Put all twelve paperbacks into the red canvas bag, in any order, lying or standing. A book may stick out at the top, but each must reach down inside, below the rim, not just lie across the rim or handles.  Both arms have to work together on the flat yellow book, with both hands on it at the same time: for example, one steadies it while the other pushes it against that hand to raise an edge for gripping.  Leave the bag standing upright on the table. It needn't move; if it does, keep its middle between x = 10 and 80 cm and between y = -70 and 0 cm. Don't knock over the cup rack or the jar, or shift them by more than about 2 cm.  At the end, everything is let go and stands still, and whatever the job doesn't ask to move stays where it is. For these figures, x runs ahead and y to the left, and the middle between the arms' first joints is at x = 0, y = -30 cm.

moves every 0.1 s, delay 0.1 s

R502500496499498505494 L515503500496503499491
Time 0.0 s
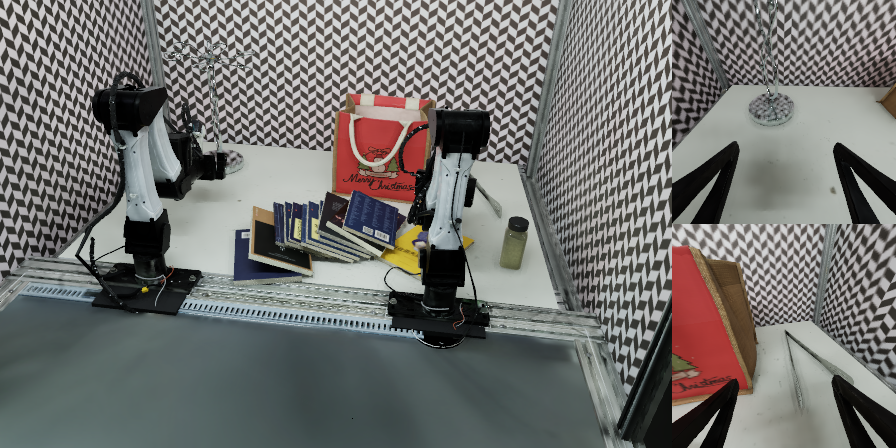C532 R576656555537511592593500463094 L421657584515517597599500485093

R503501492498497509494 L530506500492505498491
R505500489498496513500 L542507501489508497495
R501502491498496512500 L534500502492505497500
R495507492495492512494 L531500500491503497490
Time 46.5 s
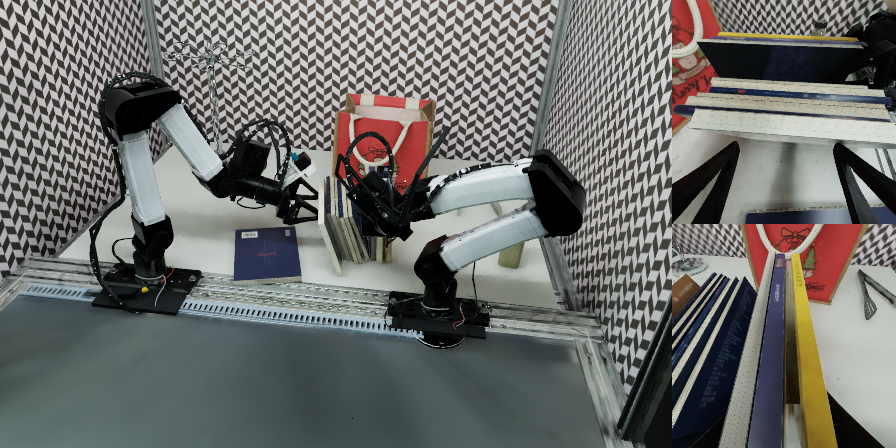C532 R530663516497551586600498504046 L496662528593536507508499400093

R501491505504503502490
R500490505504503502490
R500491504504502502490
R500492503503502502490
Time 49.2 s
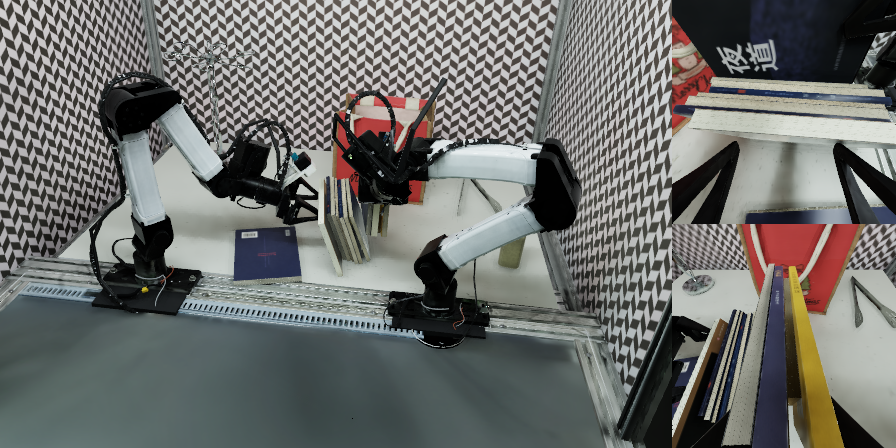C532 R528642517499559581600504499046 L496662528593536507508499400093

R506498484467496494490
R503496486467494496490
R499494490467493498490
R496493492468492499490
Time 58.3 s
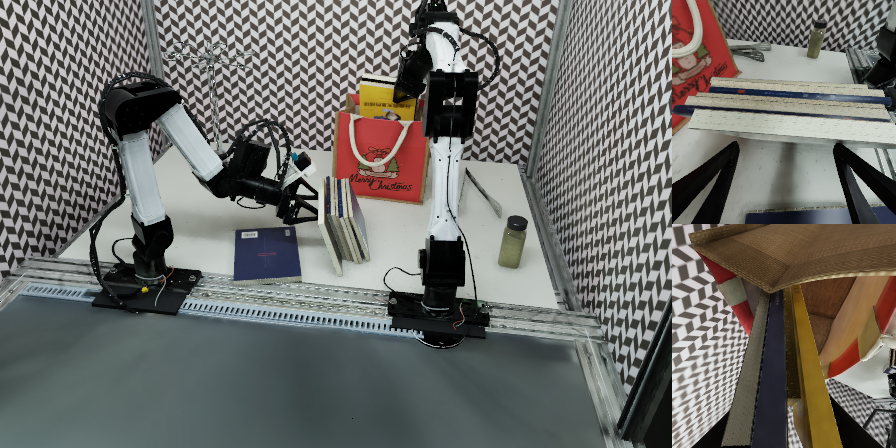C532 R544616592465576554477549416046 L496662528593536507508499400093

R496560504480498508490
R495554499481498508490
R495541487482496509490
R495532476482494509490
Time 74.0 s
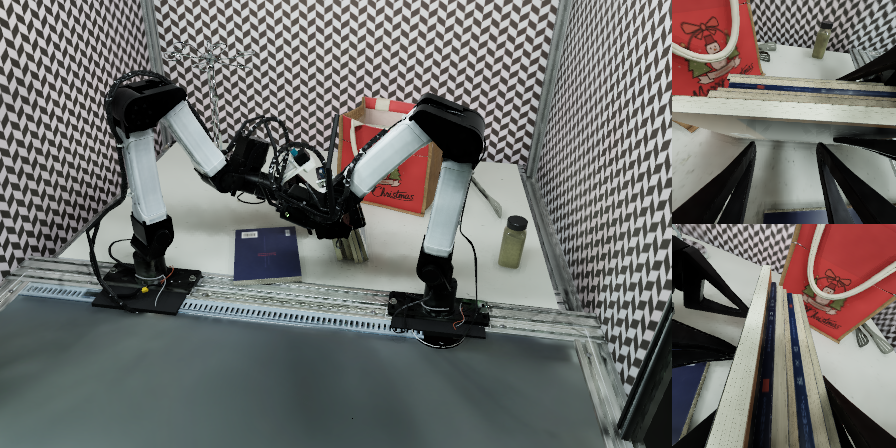C532 R508662521513542590595468501064 L494662534593536507509498400059

R500485489484499505490 L468492493
R501482486481499504490 L483502487493500503494
R502477485479499503490 L493514482485498507494
R502470485475499504490 L494519479479493510491
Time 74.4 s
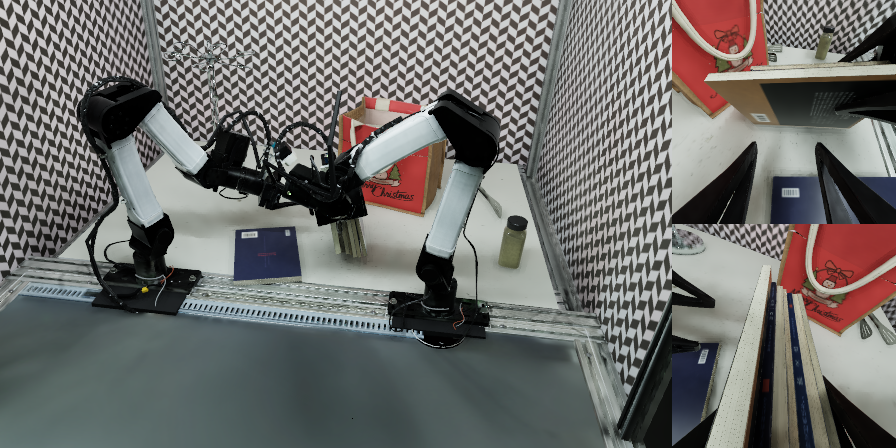C532 R509656520512557581597475503064 L485660534592537509512496401054

R504468485473498504490 L493518479477490512494
R506467488474498503490 L491518480477487513492
R506467492474498503490 L489519483477484514495
R506468496475497502490 L487519483477483514492
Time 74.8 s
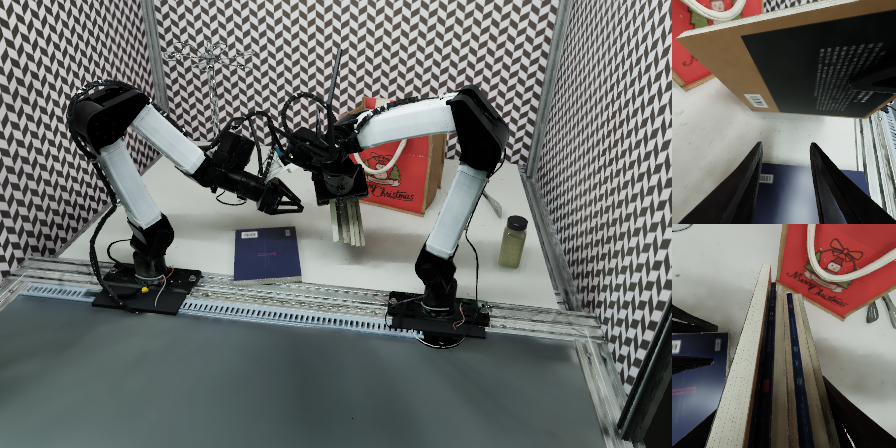C532 R509649519510575565598483505064 L484663528588547508520480404045

R505468499476497502490 L486517484478481514494
R499468487480499505490 L484514485480481514491
R493466472483501509490 L484513486481481513494
R493470470489501509490 L487509491485484511500
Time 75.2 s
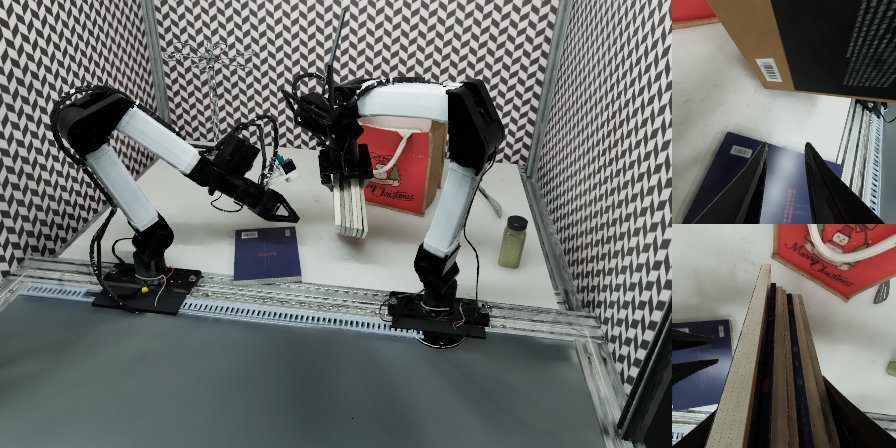C532 R511643518508590542599488506063 L481668521579561509537465414034

R488462471493505514490 L487507492486484510494
R485454478498510517490 L487505490487483510494
R484453486501511517490 L488502491489485508500
R483448490504513520490 L486502490489484508494
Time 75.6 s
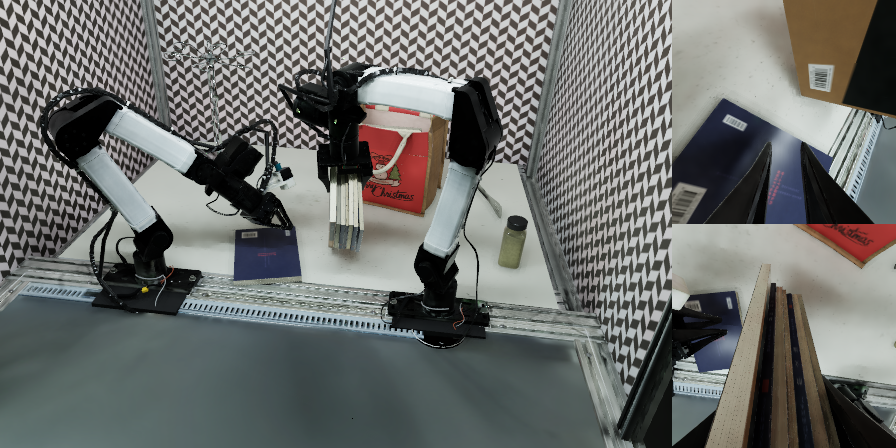C532 R509638507502596527600496504063 L477670517570570510552459425028

R484445492505515522490 L483503490488482509494
R487452495506513519490 L486502491490485507500
R487447497507514521490 L484502490489483508494
R487443499508515524490 L481503489489481509494
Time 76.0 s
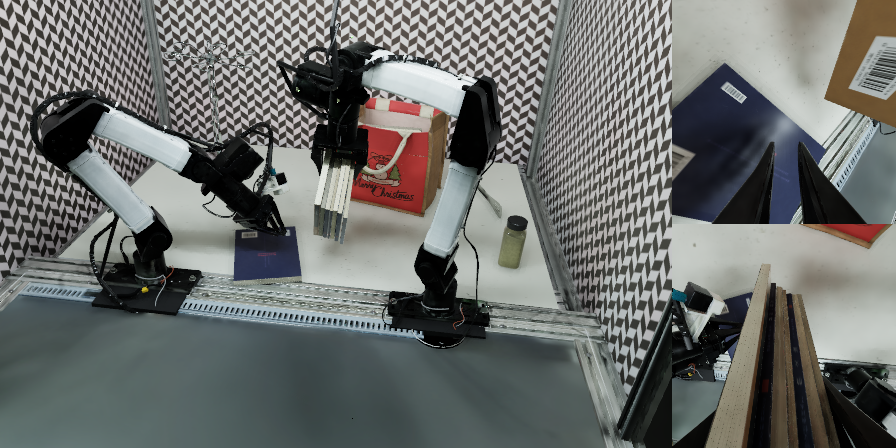C532 R505628503493596525599509491063 L473672513563577511564456438021

R489448501508513521490 L485501491491484507500
R488443505510514524490 L482501490491482508494
R489439507510516526490 L479503489489479509494
R490447507510512523490 L483501491492483507500
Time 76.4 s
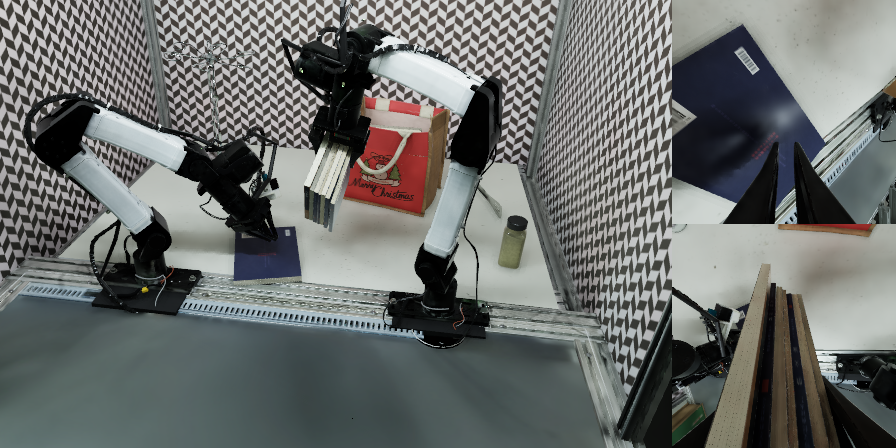C532 R504619502486595528596520479063 L469673509555583511576456452013

R490442511511514525490 L480501492491481507500
R491440514512515527490 L477502491491479508500
R494432519513518530490 L474502487490476509489
R495428524514520532490 L471502486489474510489
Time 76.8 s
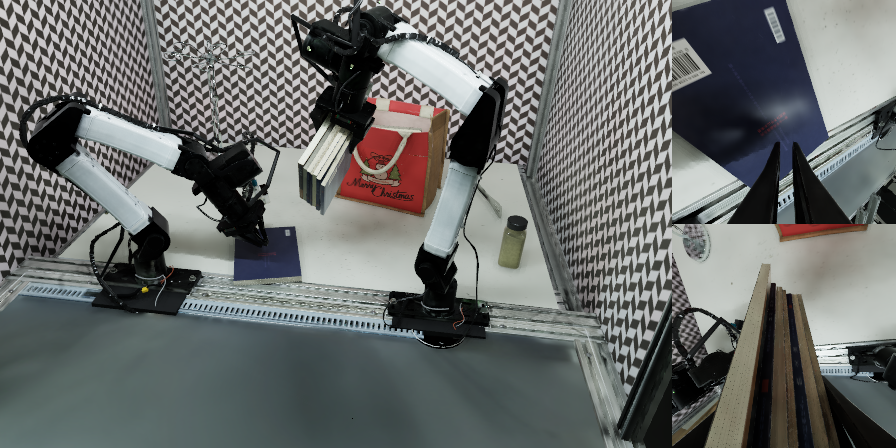C532 R504609502478592532589532468063 L464674504547587511585458469007

R499428531515523533490 L469503489489473510500
R502430534514523532490 L468503491490473511500
R501443527513517525490 L475503495494479508500
R504444527514516525490 L476502495495481508500
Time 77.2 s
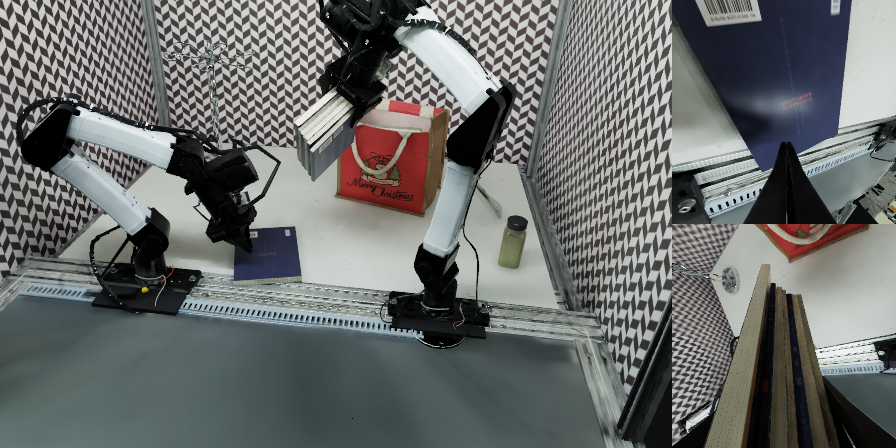C532 R506597509469585542573550452063 L457674500537592510593463493000

R507443527514516525490 L476502495495481508500
R506445523514514524490 L480501496497484507500
R509440528516516525490 L485500499499489505500
R512439530517517526490 L490499502500493503500
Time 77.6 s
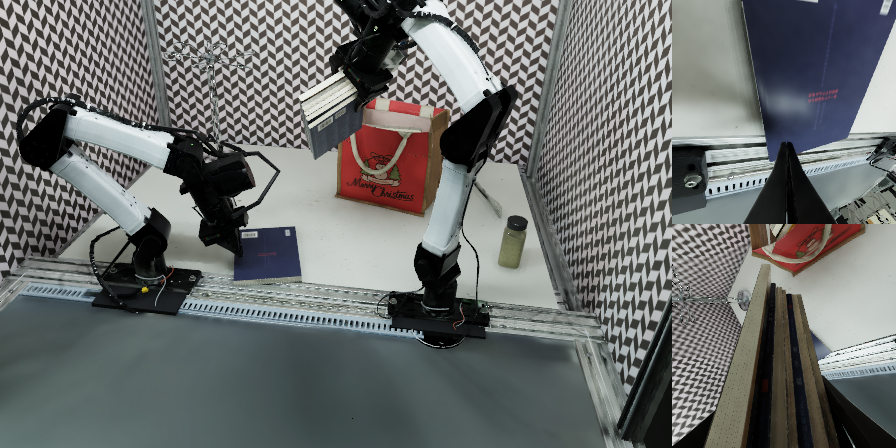C532 R510591515468581549559557443063 L452675497530595510595469509000

R508443526516514524490 L492498503501496502500
R510443532517515523490 L494498503502497502500
R509442535518516524490 L494498503502498502500
R505444531518513523490 L495498503
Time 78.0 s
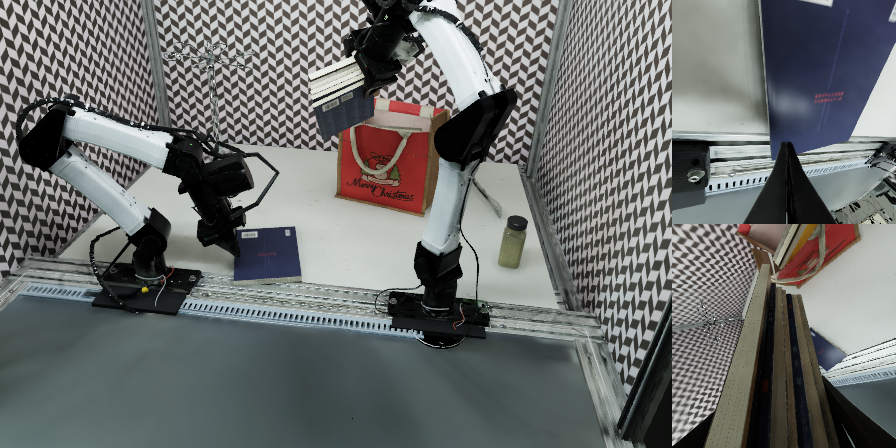C532 R516585524470577556541563434063 L451675497528595511595470513000

R507447537519514522490 L497499502
R506447541520514523490
R503446543521514524490
R503446549522515523490
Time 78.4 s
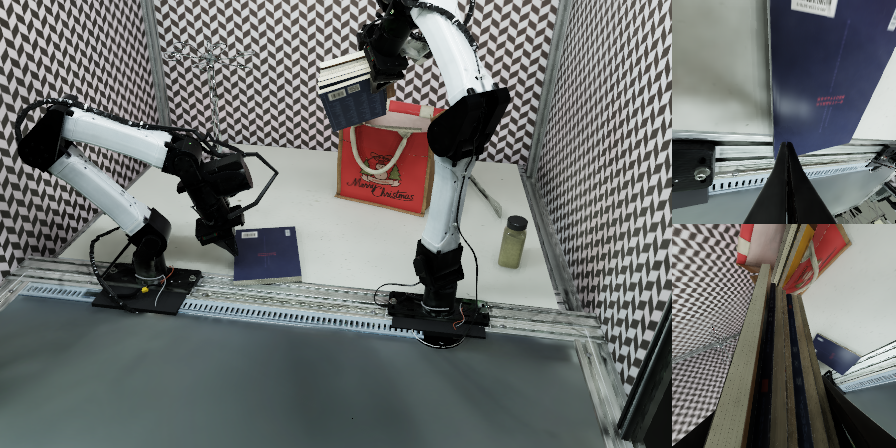C532 R522586530475579557527562426063 L450675498528595512595471514000

R501444554524514523490
R496440545527509522490
R497439548529510521490
R493436537530506519490
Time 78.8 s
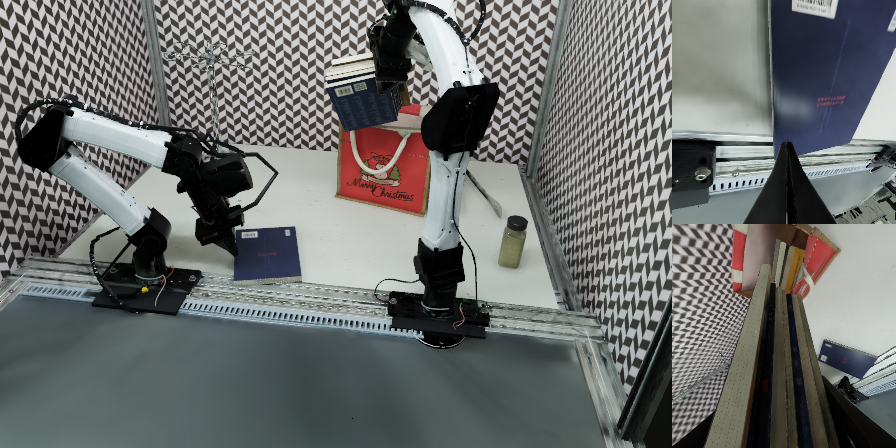C532 R527590540481581556511558419063 L450675498527595512595471514000

R496443543528508519490
R501449550527510518490
R505452557526512518490
R503451553527511516490
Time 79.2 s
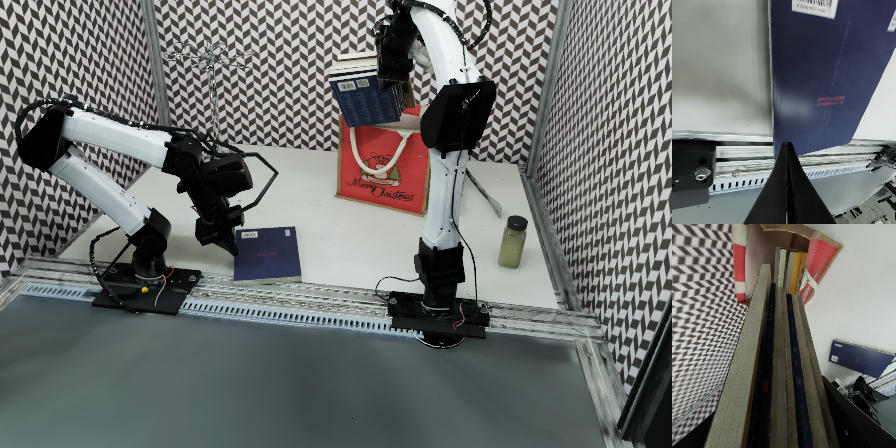C532 R530591546481581556499557418063 L450675498527595512595471514000

R500451549527509514490
R498449544528507513490
R499448540528506513490
R499448540528506512490
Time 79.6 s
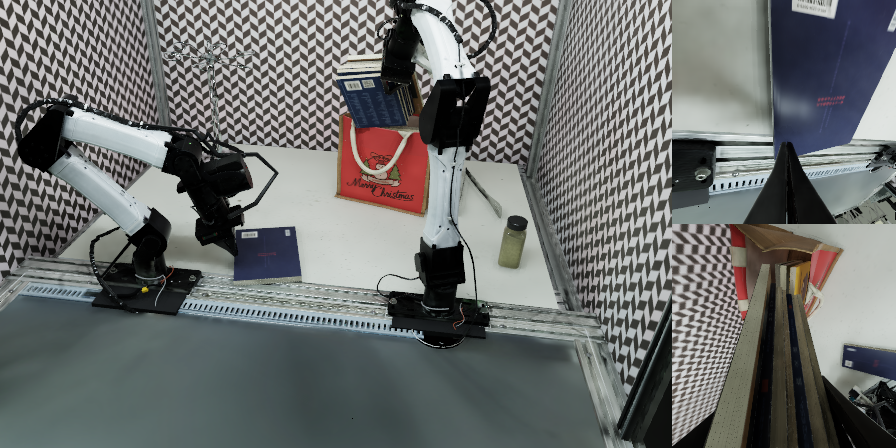C532 R534595553484582556488555417063 L450675498527595512595471514000

R499450541528506511490
R498451540528505509490
R498451538527504509490
R498451537527504508490
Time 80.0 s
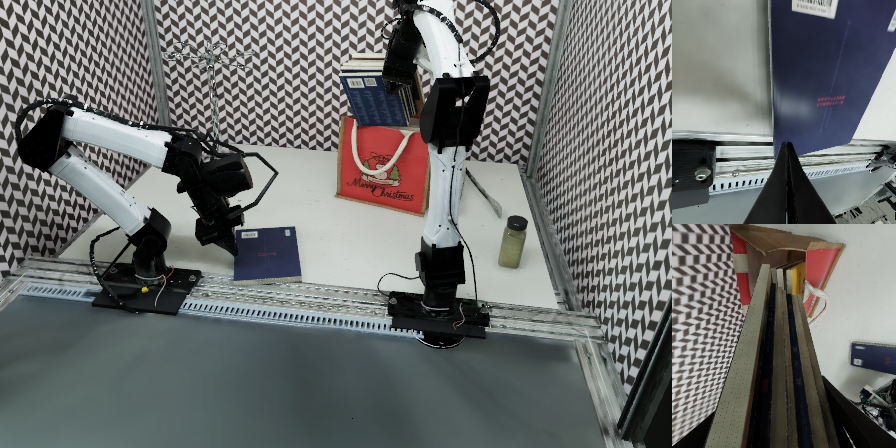C532 R536596557485581557481554418063 L450675498527595512595471514000

R498451536527503508490
R498451536527503507490
R497451533526503507490
R495451531526502506490
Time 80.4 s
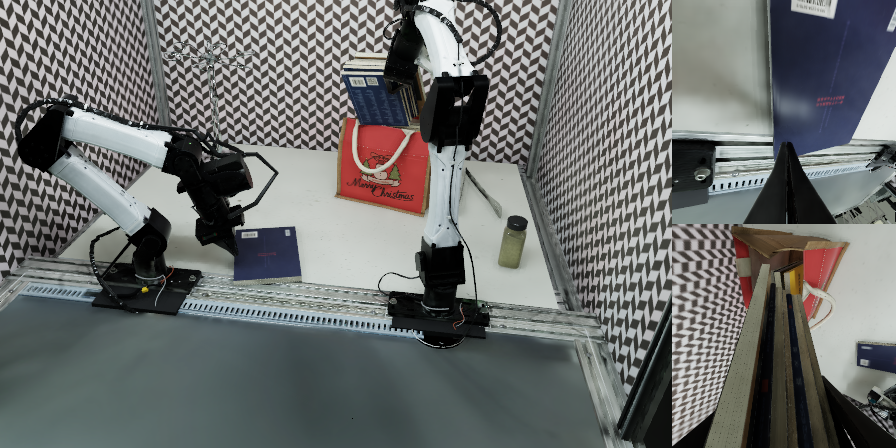C532 R537596559485581557477554419063 L450675498528595512595471514000

R494450528526501506490
R494448526527500505490
R494448525527500505490
R494448525527500505490
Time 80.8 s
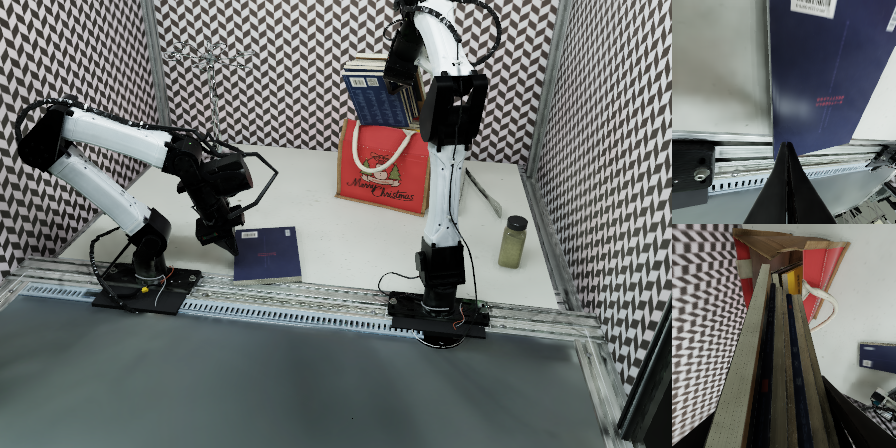C532 R538597560486581557476553419063 L450675498528595512595471514000

R494449525526500505490
R494450523525500505490
R495452521524500505490
R495456521522500505490
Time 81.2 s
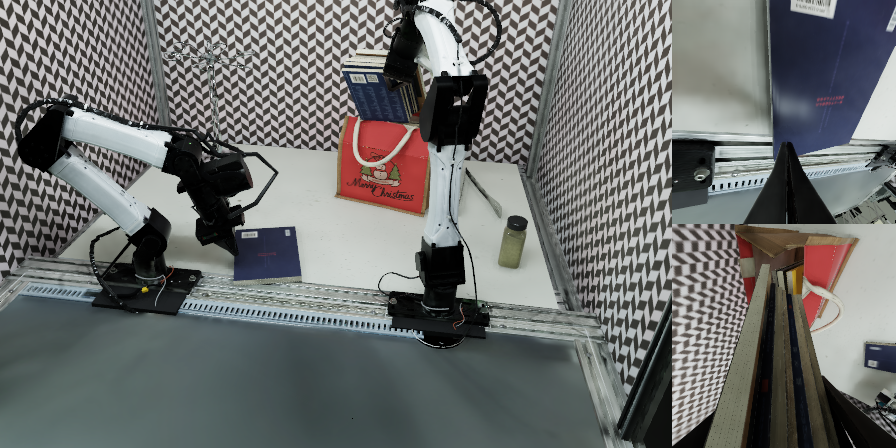C532 R538594562485578561475557422063 L450675498528595512595471514000

R496461519520500504490
R496465516518500504490
R497470514515500503490
R497476513512500502490
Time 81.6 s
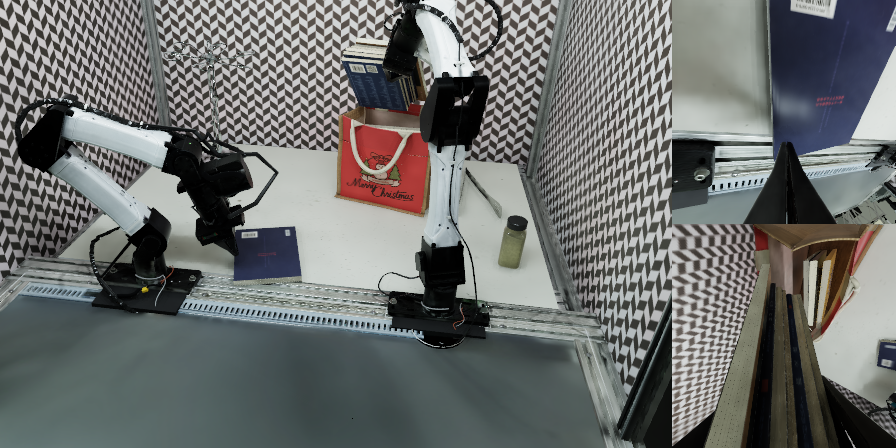C532 R537589564484571568474564427063 L450675498528595512595471514000

R497483512510500502490
R498490512507500501490
R498495510505500501490
R498498508
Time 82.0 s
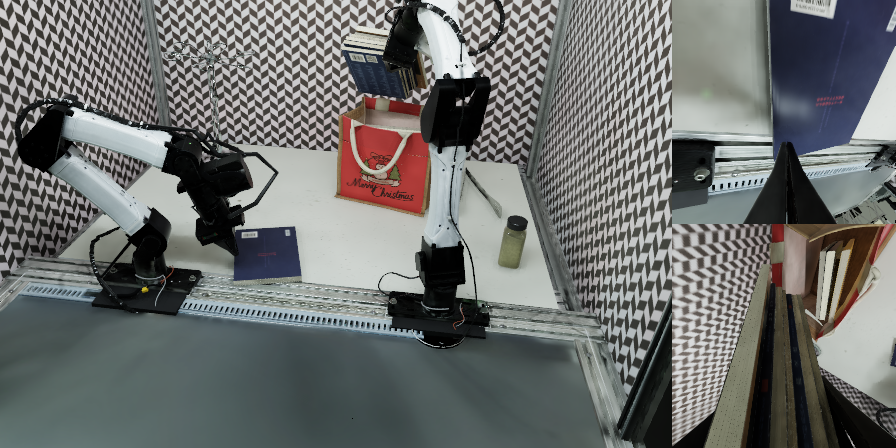C532 R537585565483567573473568432063 L450675498528595512595471514000

R499499508
R499498507
R499496507503500500490
R498495507504500501490
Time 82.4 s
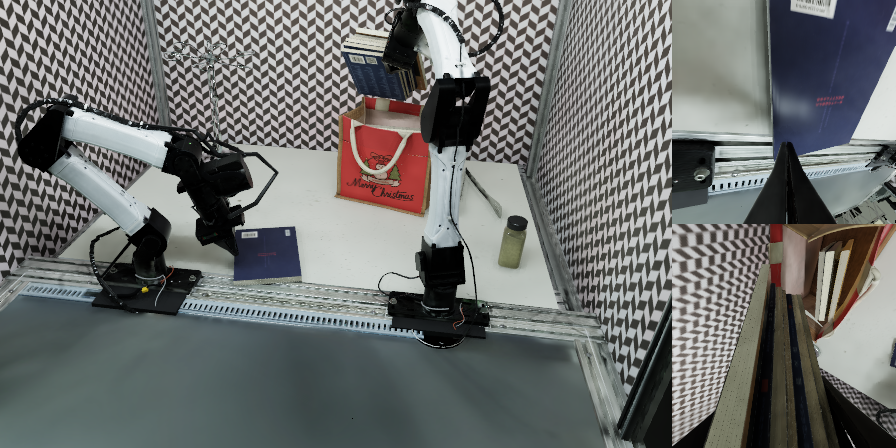C532 R537586565483568572473567431063 L450675498528595512595471514000

R499493506504500501490
R499493506504500501490
R499492506504500501490
R499492506504500501490
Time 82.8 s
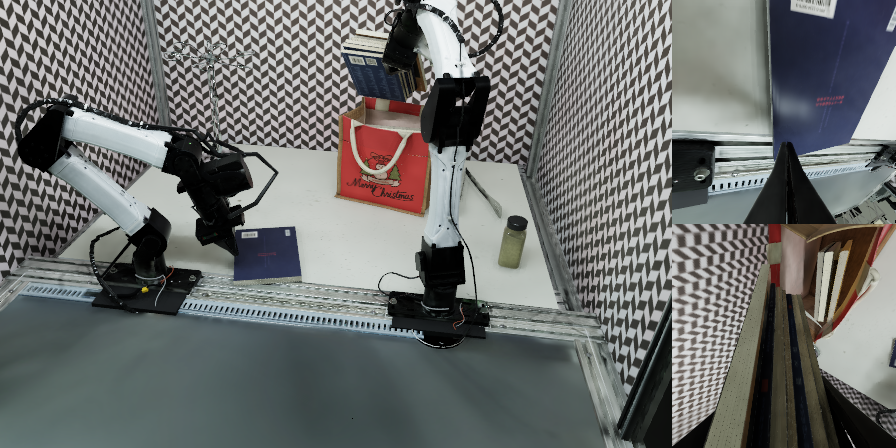C532 R537587566483568571473567430063 L450675498528595512595471514000

R499492506504500501490
R503502516502500502490
R508512526499500503490
R510519533497500503490
R509528536494499503490
R505534535491498504490
R500532529490497505490
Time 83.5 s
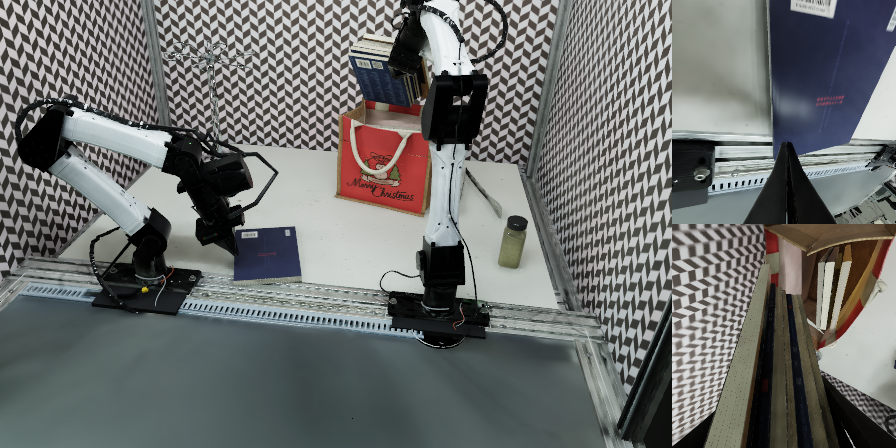C532 R542592571484571568469562428063 L450675498528595512595471514000

R498528523491496507490
R497521514493496506490
R496518507493496505490
R492513497494496504490
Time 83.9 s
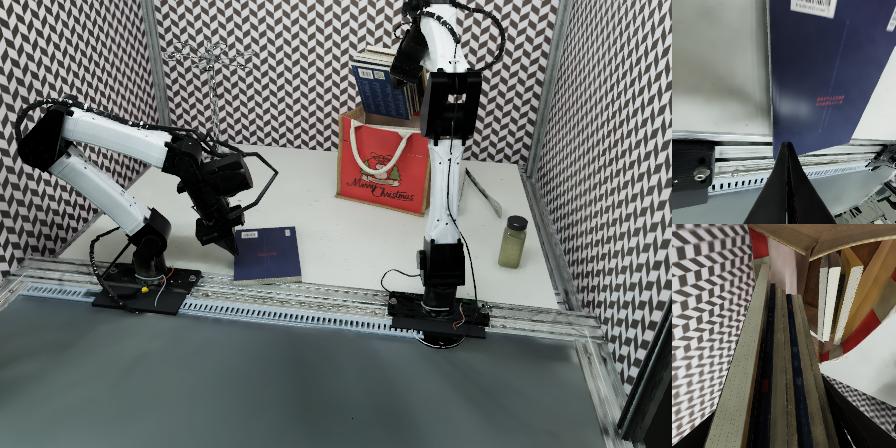C532 R543600578481575563467555424063 L450675498528595512595471514000

R488511490494496504490
R486511485492496504490
R486510481491497505490
R489512488491497505490
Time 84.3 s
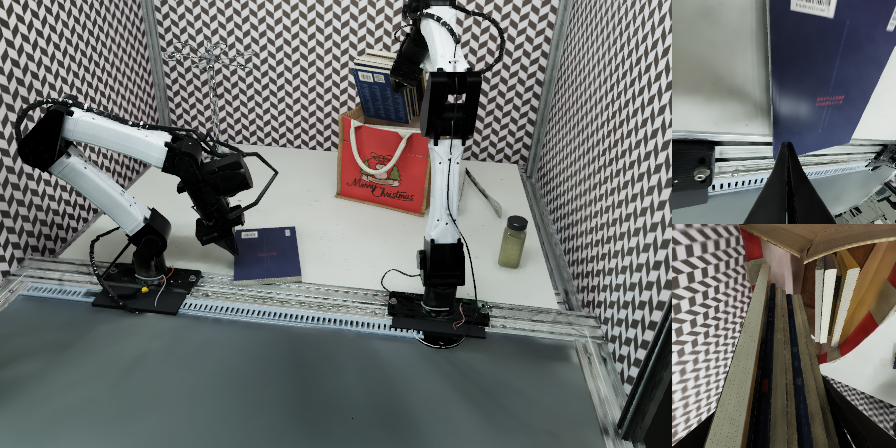C532 R543602578480577561466553422063 L450675498528595512595471513000

R493519496490497506490
R497526503489497506490
R499534510488497506490
R503544517486497506490
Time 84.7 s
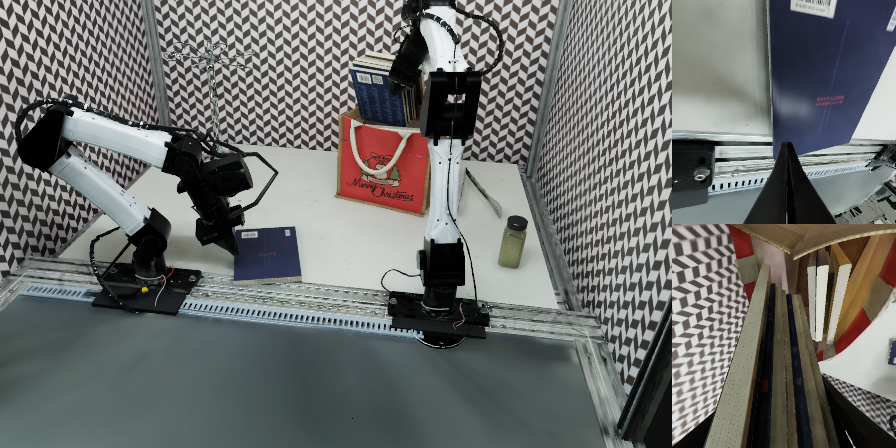C532 R542604578478578558465550420063 L450675498528595512595471513000

R505550521486497506490
R503542517488497506490
R502540516490496506490
R501538516491496506490
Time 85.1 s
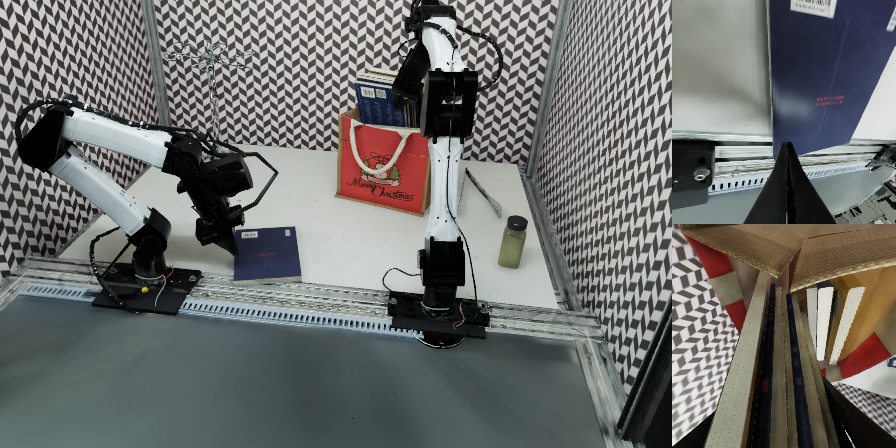C532 R545615584476583550463540416063 L450675498528595512595471513000

R503538516491497506490
R503538516492497505490
R503534513494498504490
R502528511495498504490
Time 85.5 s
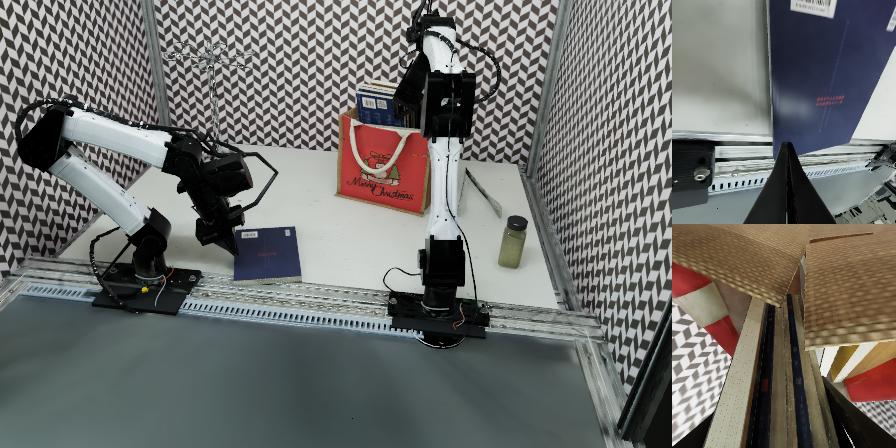C532 R546624588473585544463533413063 L450675498528595512595471513000

R501523508496498504490
R501524506496498503490
R500526505496498503490
R500528504497498503490
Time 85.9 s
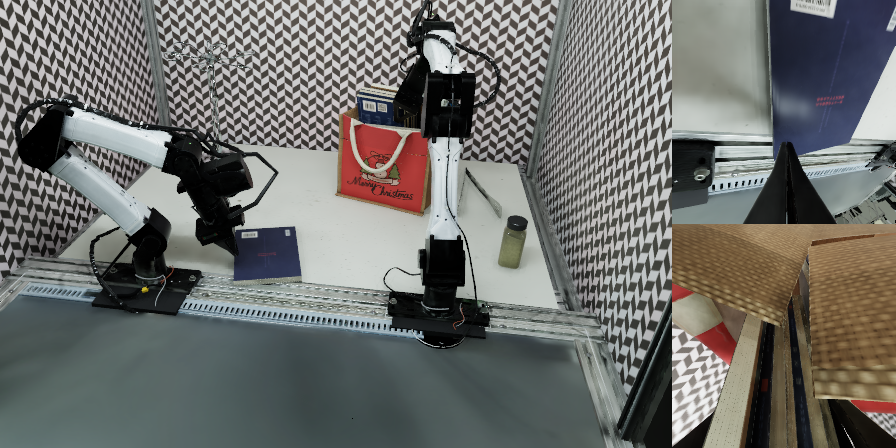C532 R547627589472585544462532413063 L450675498528595512595471513000

R500525501497498502490
R500520498498498502490
R500520497497498501490
R500520497496498501490
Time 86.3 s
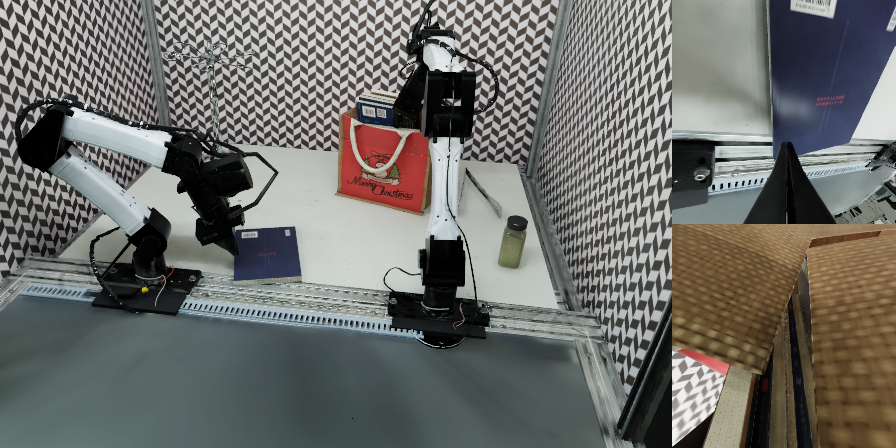C532 R546631590471585544462532413063 L450675498528595512595471513000

R500520498495498501490
R500520498495498501490
R501520498495498501490
R500520498495498501490
R500520498495498501490
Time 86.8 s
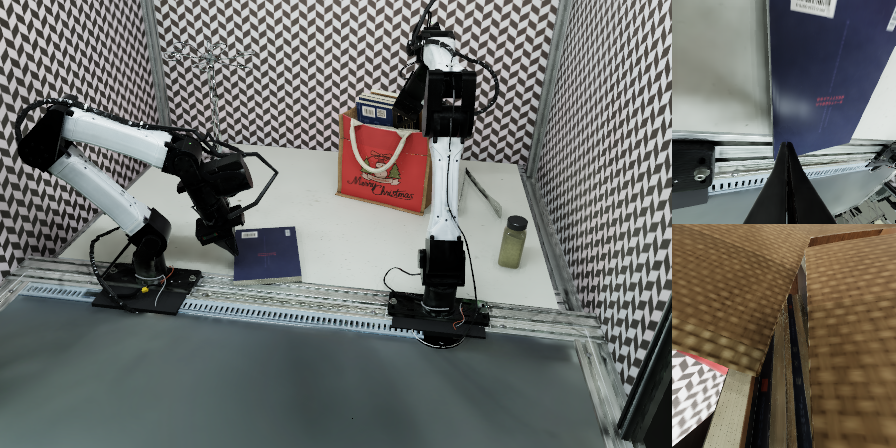C532 R546631590470584545462533414063 L450675498528595512595471513000

R500519498495498500490
R500519498495498500490
R500519498495498499490
R500518498495498499490
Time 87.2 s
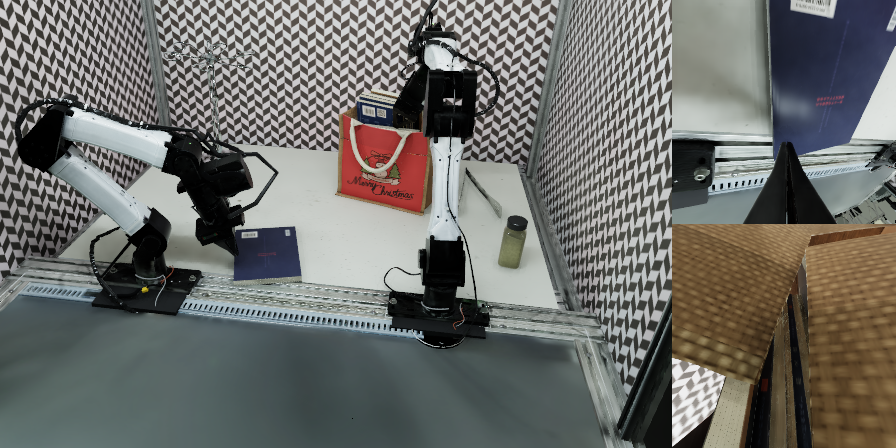C532 R546631590469583545462533414063 L450675498528595512595471513000

R500518498494499498490
R501518498494499498490
R501518498494499498490
R501518498495499498490
R501517498495499498490
R501517498495499498490
R501517498495499499490
R501517498495499499490
R501517498495499499490
R501517498495499498490
R501517498495499498490
R501517498495499499490
R501517498495499499490
R501513498495499499490
R501509498495499498490
R501509498495499498518
R501509498495499499518
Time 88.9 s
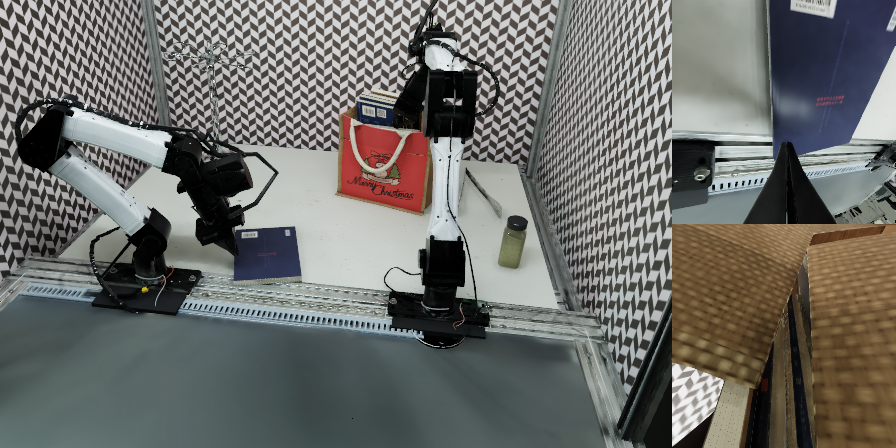C532 R546631590468583545463533413064 L450675498528595512595471513000

R501509497495500499516
R501514487489502500500
R501510479487503500500
R501508478488504500500
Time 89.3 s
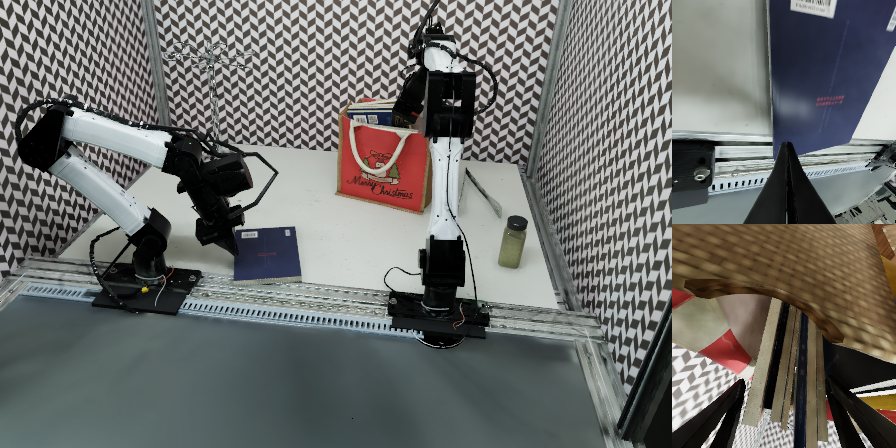C532 R546631595468581549466539414080 L450675498528595512595471513000

R500502476488504500500
R500497474488504500500
R498488471489503500500
R495483470489502501500
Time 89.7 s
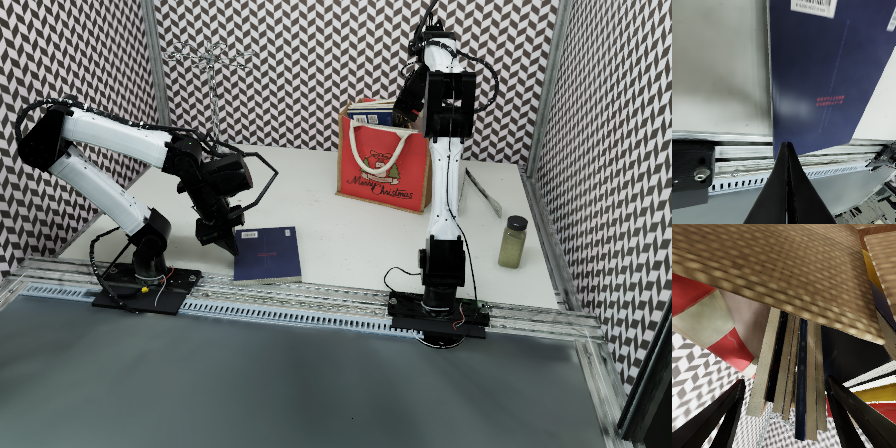C532 R547629594469581550465539415080 L450675498528595512595471513000

R493477468491501502500
R491474466493501503500
R491475467496500503500
R492474467497500504500
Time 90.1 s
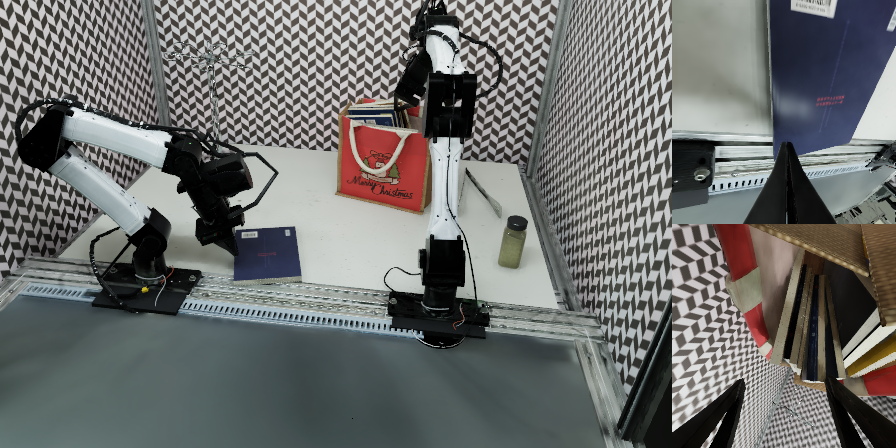C532 R547618594471578555464544418080 L450675498528595512595471513000

R493466468501500504500
R493461470505499504500
R493471472502499504500
R494485475498499504500
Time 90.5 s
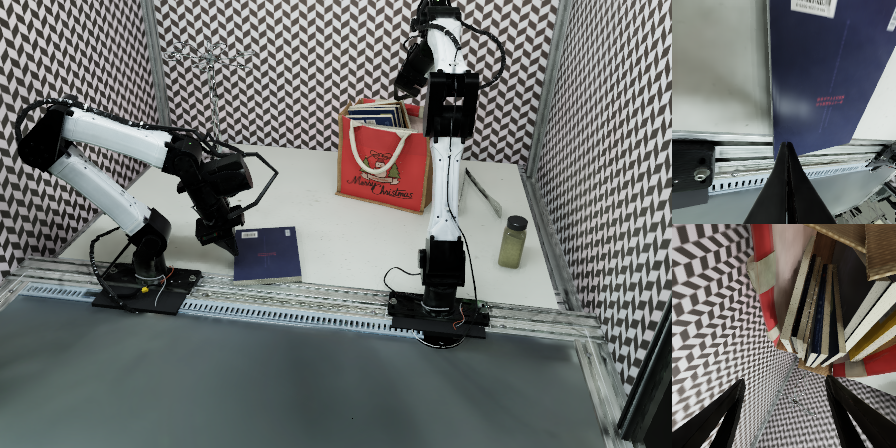C532 R547606591470571564463553424080 L450675498528595512595471513000

R494501478493499504500
R495509479490500503500
R495510479490500503500
R495510479490500503500
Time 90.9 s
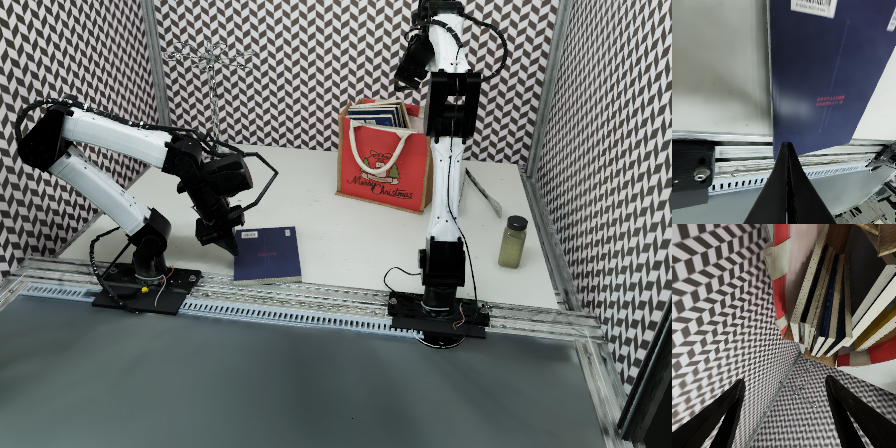C532 R546604591470569566463555425080 L450675498528595512595471513000

R496510479490499503500
R496507481491499502500
R497504483493499501500
R499502488495500500500
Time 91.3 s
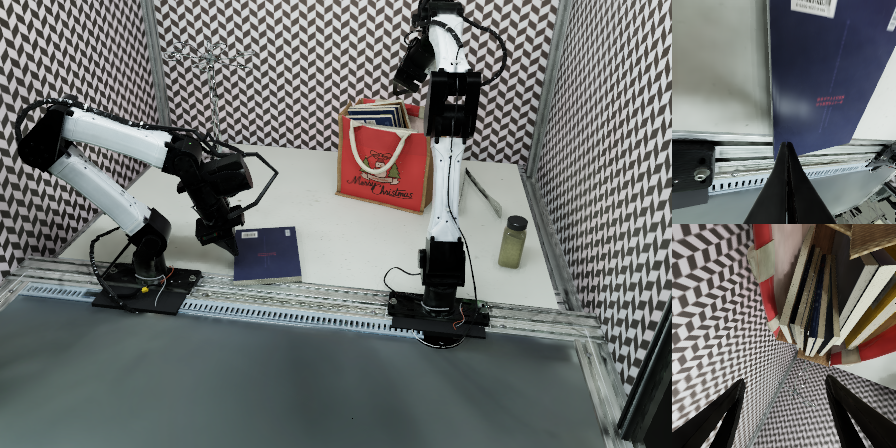C532 R545606588468572561462550422080 L450675498528595512595471513000

R499499492
R499498496
R500498499
R500498501
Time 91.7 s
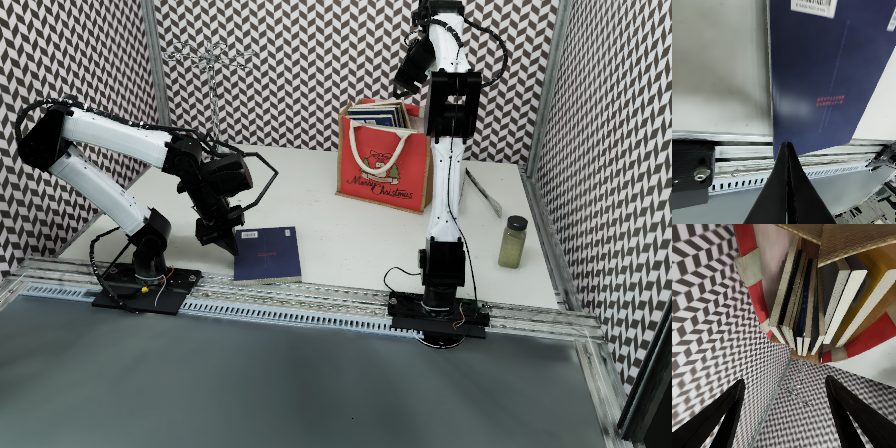C532 R545607585467575558462546420080 L450675498528595512595471513000

R500499502
R500499502
R500501502
R501501502
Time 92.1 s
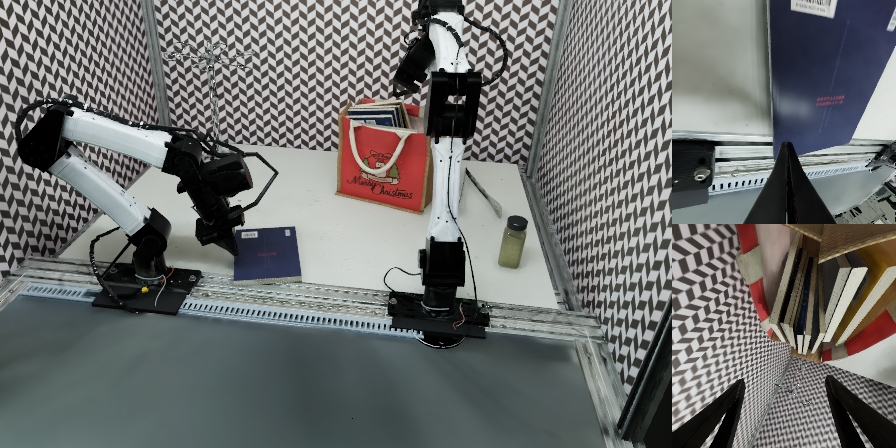C532 R545606585467574559462547420080 L450675498528595512595471513000

R501502502
R501502502
R501502502
R500502502
R492499490502496497495
R483495478504492494495
R477491468506488492500
R476488464508487490495
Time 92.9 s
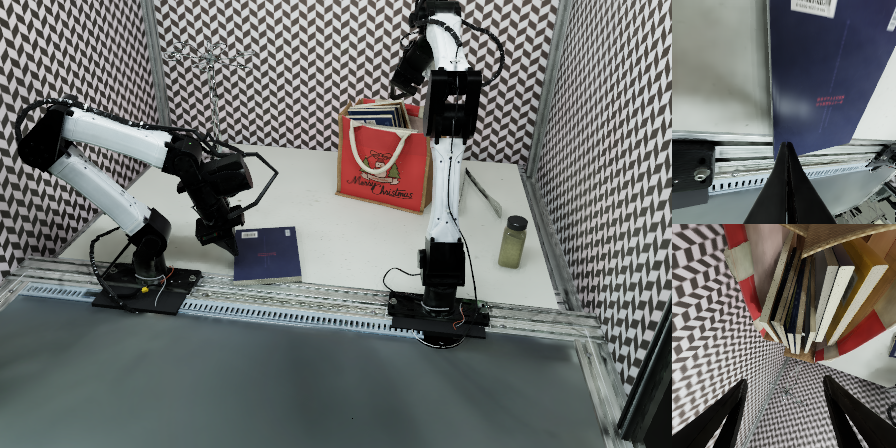C532 R541607581467576556467547418076 L450675498528595512595471513000

R478493465509486489495
R480503467507487488500
R480512470507487488495
R481515472507487488495
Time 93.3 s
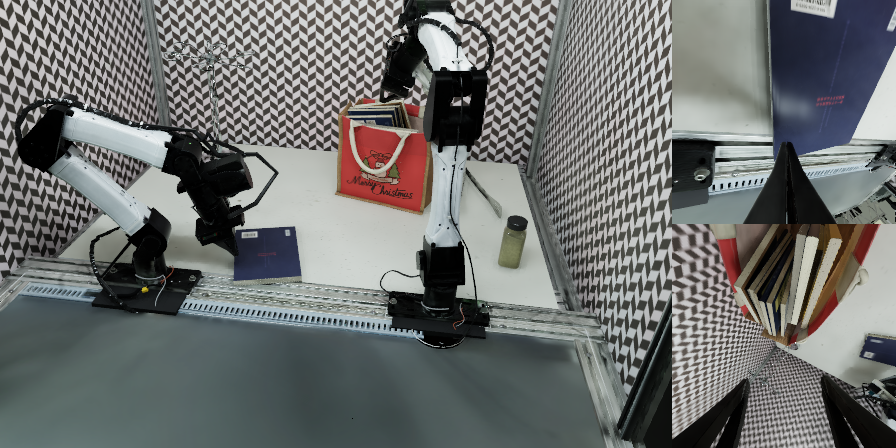C532 R532605567465575556484554417070 L450675498528595512595471513000

R481517472507486488500
R488509484507490491500
R487512486508490492495
R485518486508490492495
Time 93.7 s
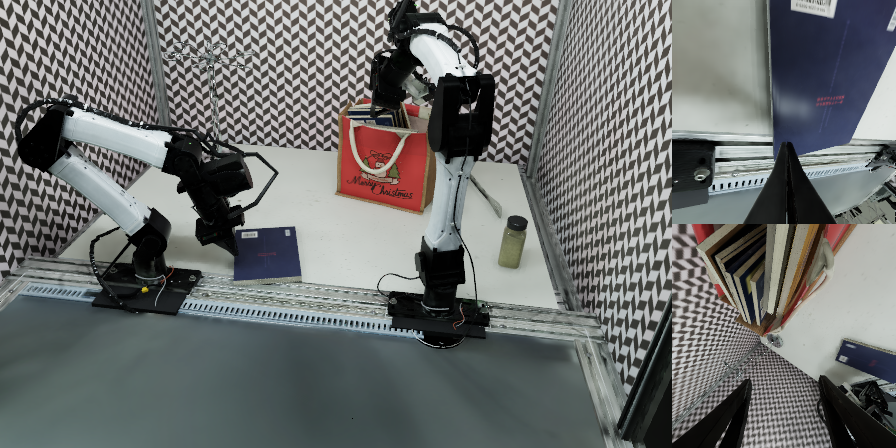C532 R525609557465576554501558418066 L450675498528595512595471513000

R480525479507488491500
R485516487507491493500
R485515491509491494495
R484520492510490494495
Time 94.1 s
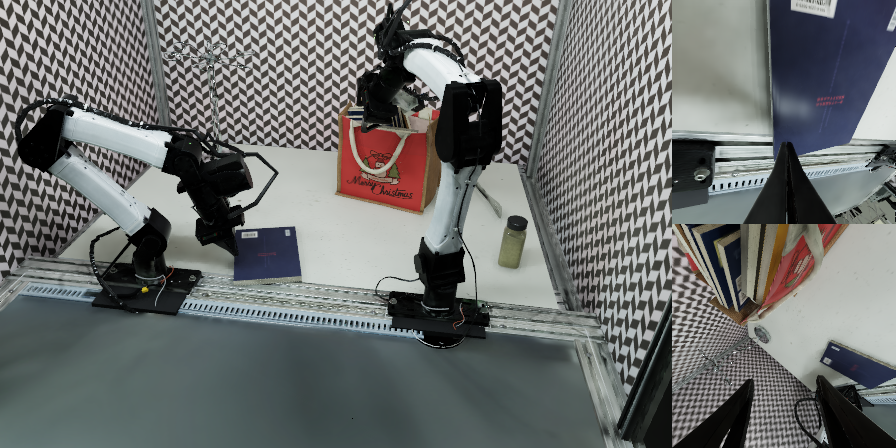C532 R519616550463577552515560422061 L450675498528595512595471513000

R478528486510488493500
R483520491509491495500
R483518494511491496495
R482520495513491495495
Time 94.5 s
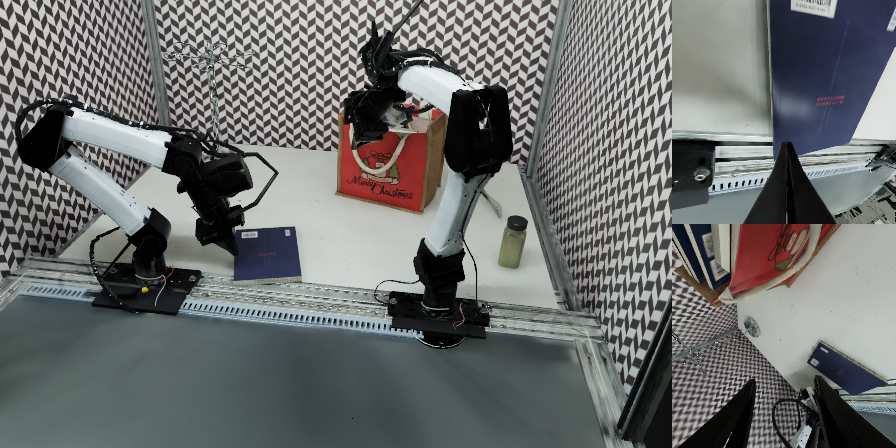C532 R512624544461576552527563427056 L450675498528595512595471513000

R478528490513489494500
R483520494511492496500
R484518497512493496495
R482519496514492496495
